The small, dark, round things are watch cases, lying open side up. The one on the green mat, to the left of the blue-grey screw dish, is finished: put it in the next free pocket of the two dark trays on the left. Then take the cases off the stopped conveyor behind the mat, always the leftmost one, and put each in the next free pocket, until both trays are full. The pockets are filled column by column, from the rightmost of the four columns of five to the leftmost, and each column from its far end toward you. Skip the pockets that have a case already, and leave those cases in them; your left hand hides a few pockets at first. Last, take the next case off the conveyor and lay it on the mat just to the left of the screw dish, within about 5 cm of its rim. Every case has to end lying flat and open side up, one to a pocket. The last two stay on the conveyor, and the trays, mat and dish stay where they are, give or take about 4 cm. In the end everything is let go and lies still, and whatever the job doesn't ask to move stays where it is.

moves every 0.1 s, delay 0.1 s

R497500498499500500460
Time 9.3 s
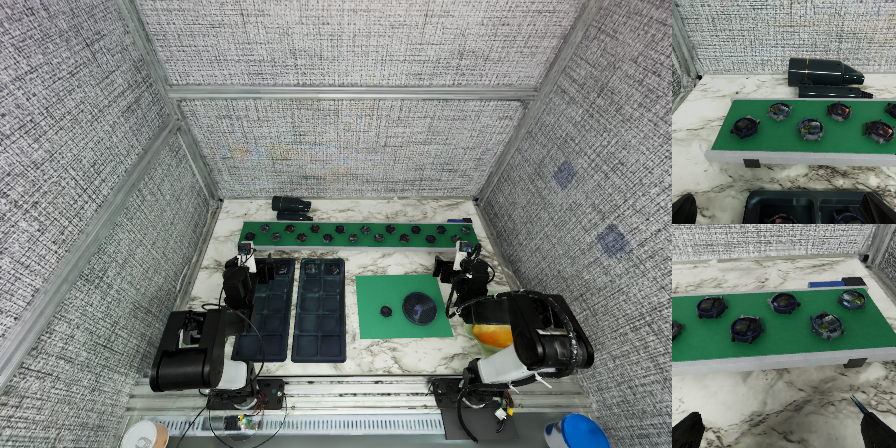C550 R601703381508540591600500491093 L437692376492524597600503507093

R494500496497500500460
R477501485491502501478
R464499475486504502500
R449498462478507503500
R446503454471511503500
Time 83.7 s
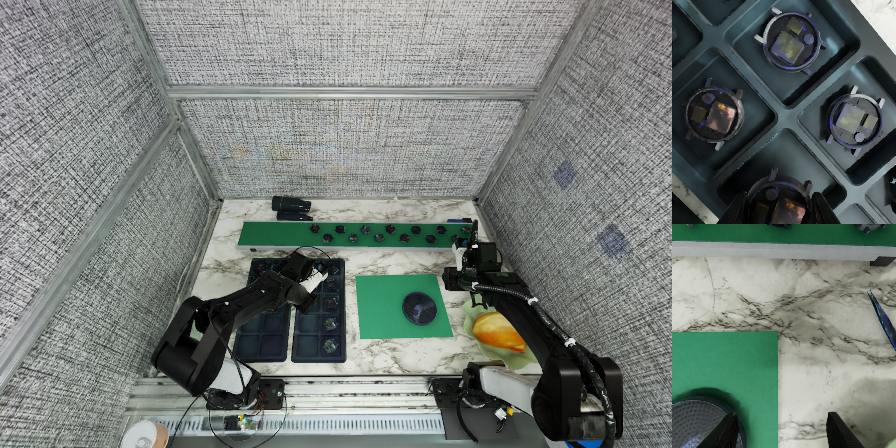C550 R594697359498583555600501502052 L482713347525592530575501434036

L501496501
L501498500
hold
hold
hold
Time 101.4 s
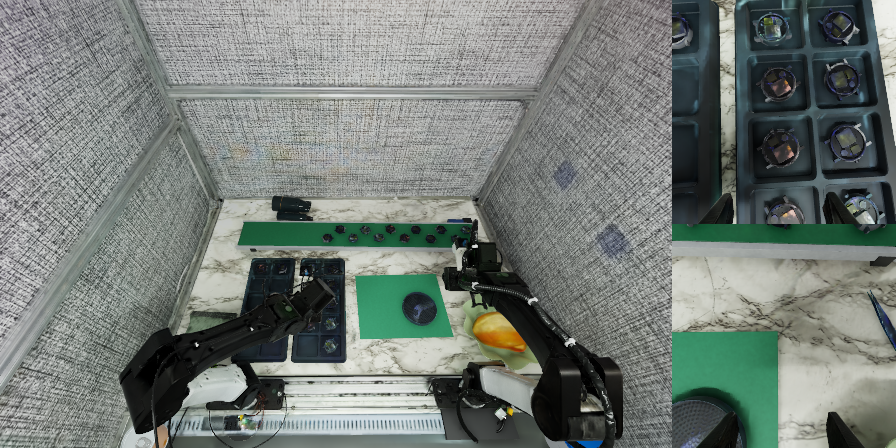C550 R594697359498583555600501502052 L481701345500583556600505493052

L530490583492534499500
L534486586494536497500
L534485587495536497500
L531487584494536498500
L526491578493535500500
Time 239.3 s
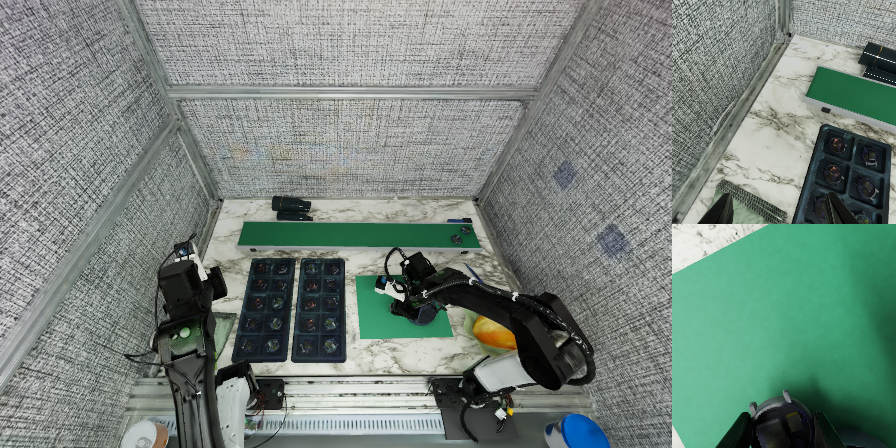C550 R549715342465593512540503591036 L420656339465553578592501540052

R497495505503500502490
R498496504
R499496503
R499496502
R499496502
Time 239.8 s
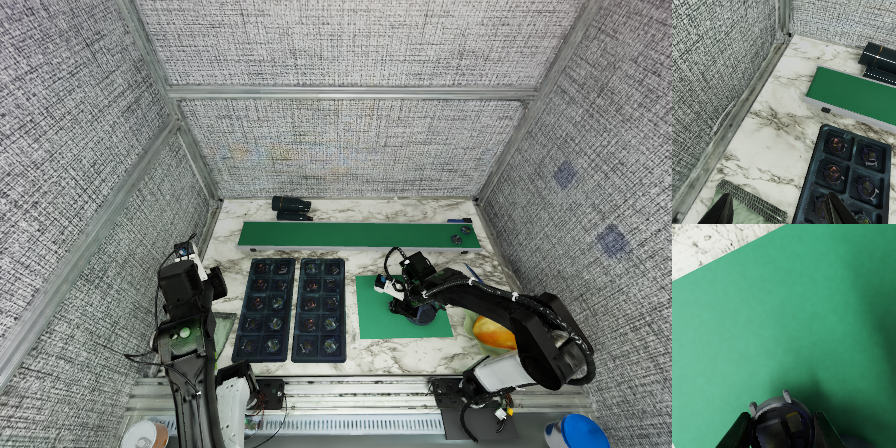C550 R549715343464592513540502591036 L420656339465553578592501540052

R499497501
R499497501
R499497501
R500497501
R500497501
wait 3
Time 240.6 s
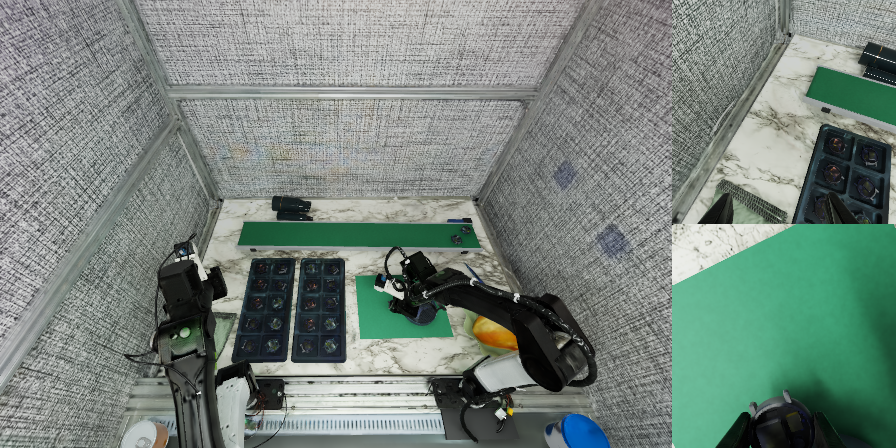C550 R549714344463592515540502591036 L420656339465553578592501540052

hold
R499504500
R499509500
R499515500
R500521499
R500521498
R500518499
R499511501
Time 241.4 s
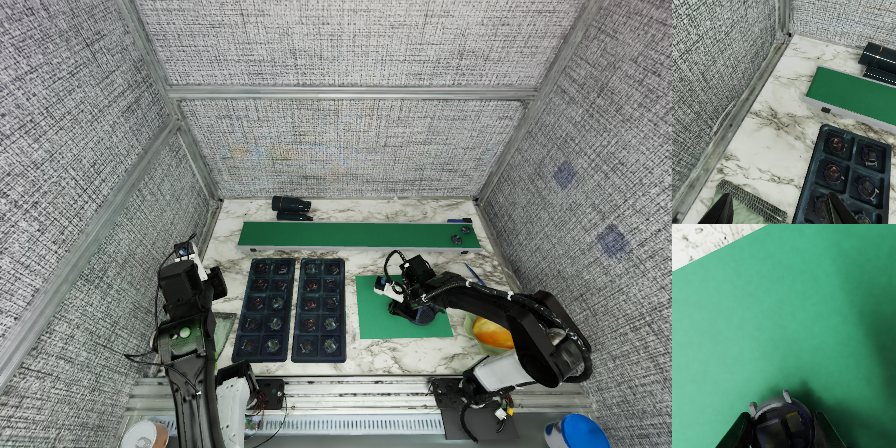C550 R549718343463592515540501592036 L420656339465553578592501540052

R499508501
R499507500
R500507498
R501507498
R501507497
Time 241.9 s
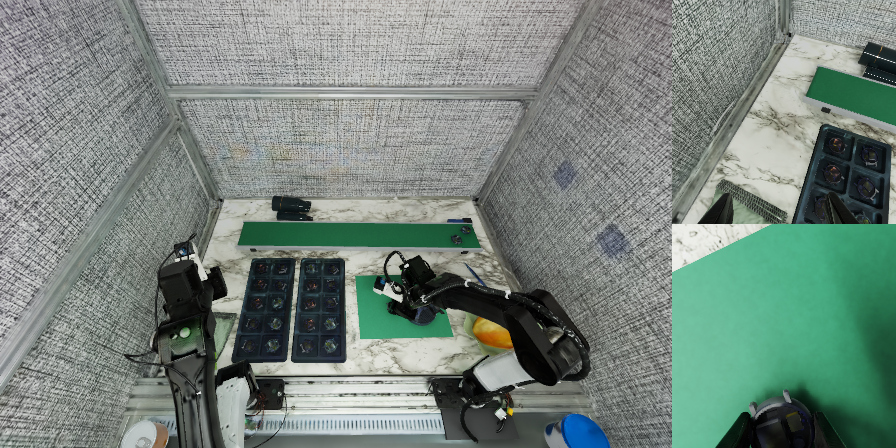C550 R548719344463591516540500592036 L420656339465553578592501540052

R501507497
R500504498
hold
hold
hold
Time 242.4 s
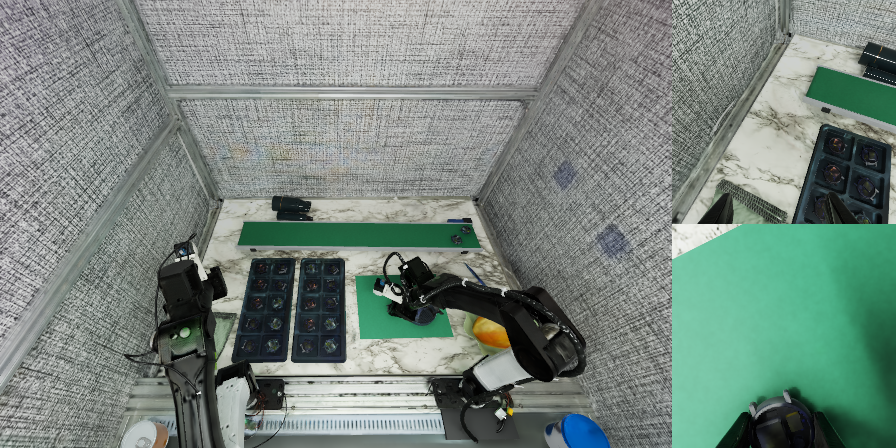C550 R549720343463592514540502592036 L420656339465553578592501540052

R500500500500500500514
R500500500500500500508
hold
hold
hold
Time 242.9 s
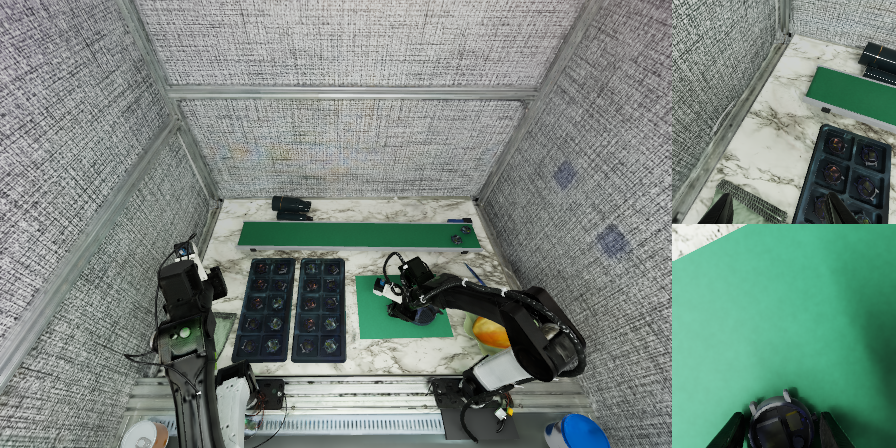C550 R549720344463592514540502592044 L420656339465553578592501540052

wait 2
R500496500
R500491500
R500479500
R500466501
R501454503501502500500
R503451502
R514462499499509500540
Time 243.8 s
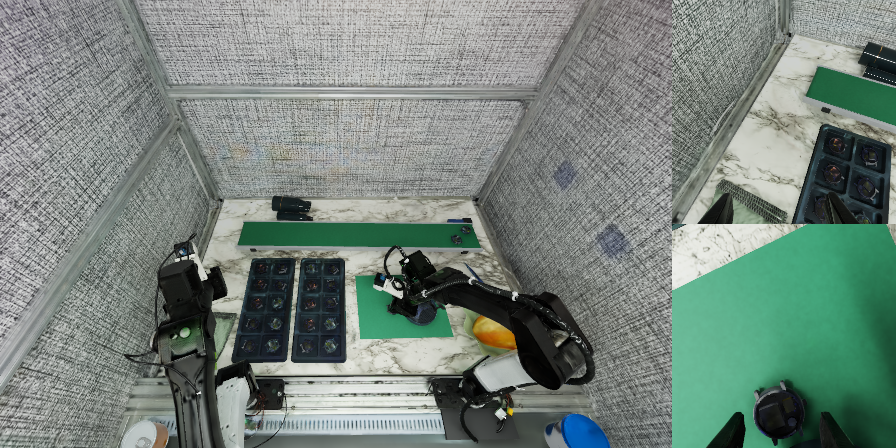C550 R548710345462591516540500592044 L420656339465553578592501540052

R524474497498515500540
R537482500498525500531
R544485504499532501510
R549488505500536500505
R552491505500539500500
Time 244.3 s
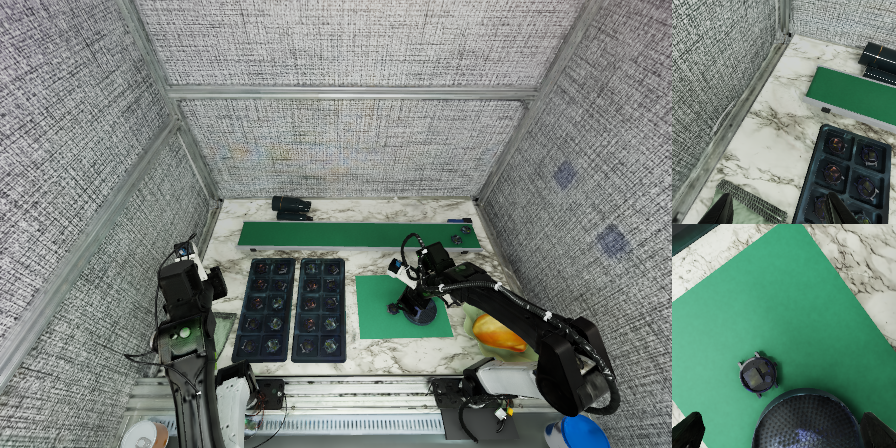C550 R559701347465590527564502577093 L420656339465553578592501540052

R552491507500539500500
R552490508501540500500
R547491507501536499500
R542492505501533499500
R531495502500524498500
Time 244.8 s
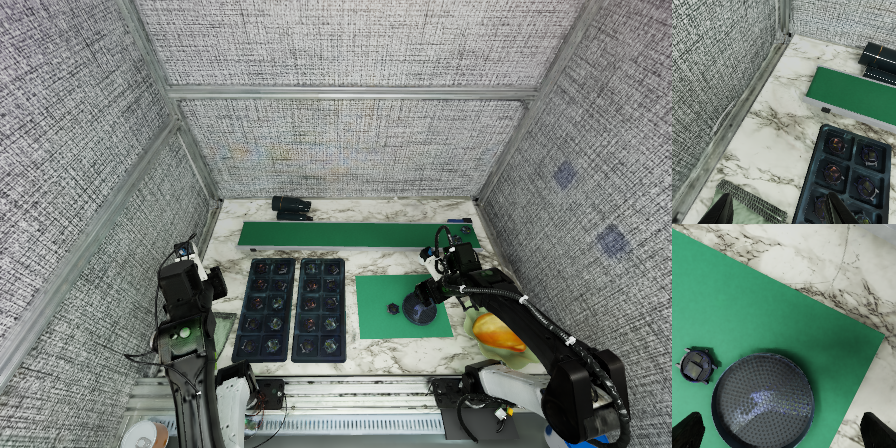C550 R575697351478588542591503542093 L420656339465553578592501540052

R523497500500517498500
R514498499500510498500
R511497499501507498500
R509497498501505498500
R508497498501504498500
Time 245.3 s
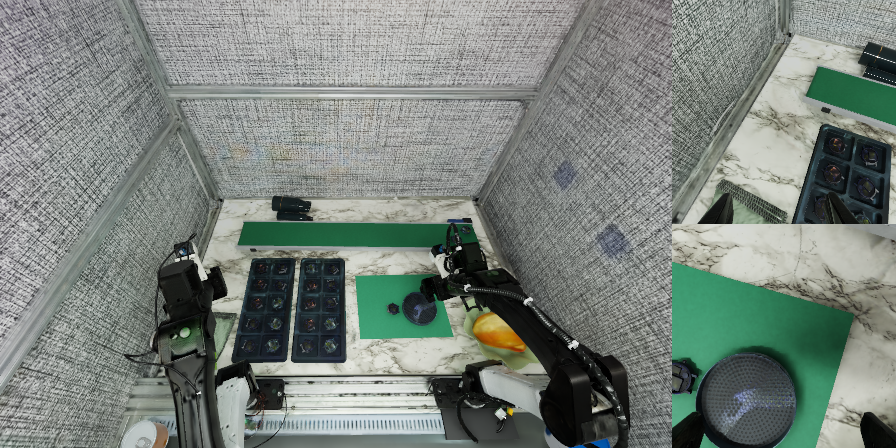C550 R579697351482589543595504531093 L420656339465553578592501540052

R507498498501504497500
R507498498501503497500
R506499498501503498500
R504500498
R502501499
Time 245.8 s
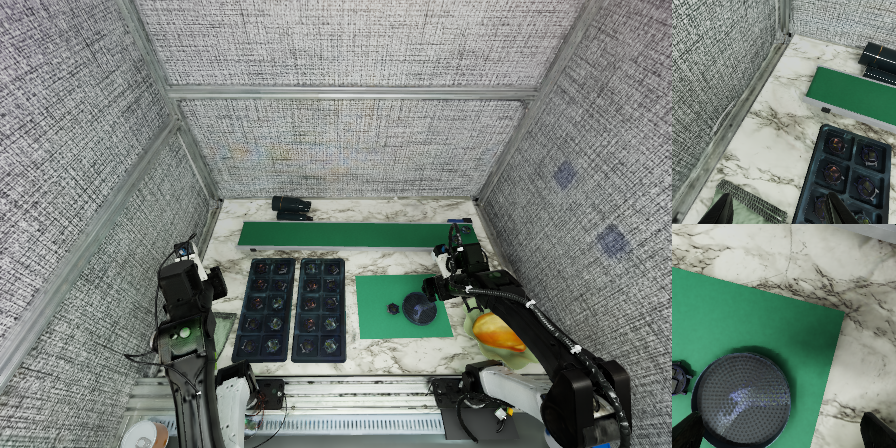C550 R580696351485588545596502528093 L420656339465553578592501540052

hold
hold
hold
hold
hold
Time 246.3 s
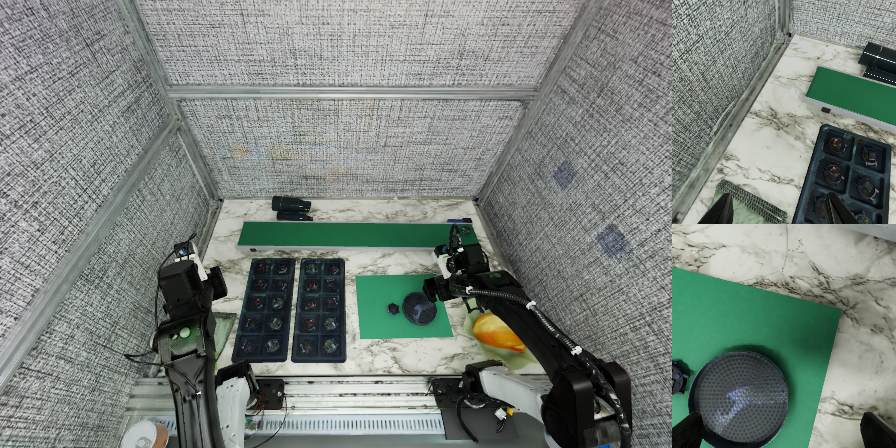C550 R581696351486588545596501527093 L420656339465553578592501540052

hold
hold
hold
hold
hold
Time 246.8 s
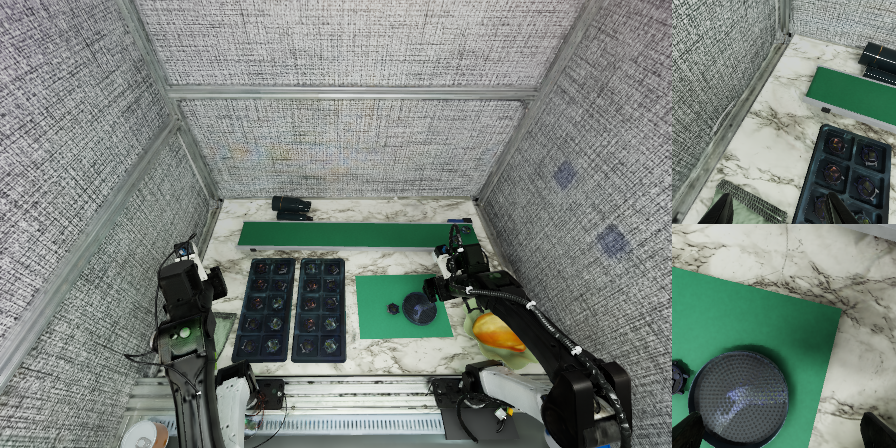C550 R581696351486588545596501527093 L420656339465553578592501540052

hold
hold
hold
hold
hold
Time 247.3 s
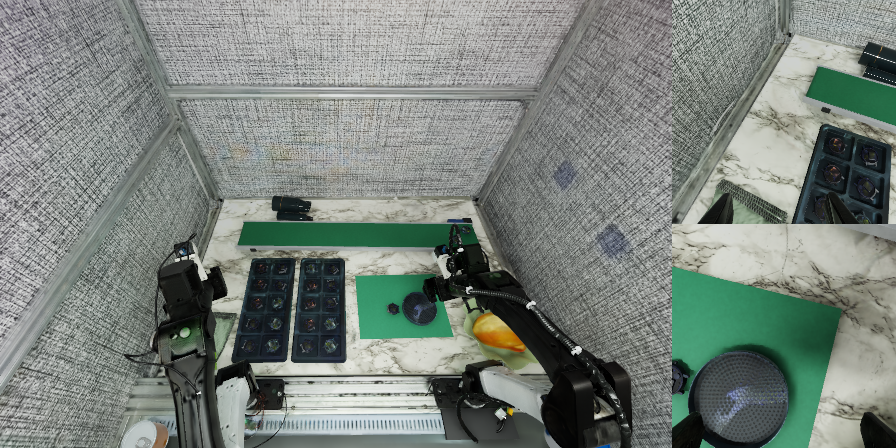C550 R581696351486588545596501527093 L420656339465553578592501540052

done
